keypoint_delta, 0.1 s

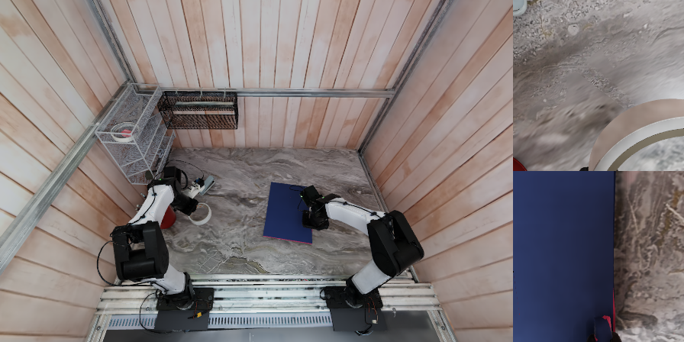R 246 869 390, 4 99 14, 98 -2 -18, 9. L -272 796 432, 14 97 21, 86 -2 -51, 12. Camera 892, 0 78 63, 100 0 0

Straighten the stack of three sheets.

R500489501507498504490499507 L500500500491500506511499494
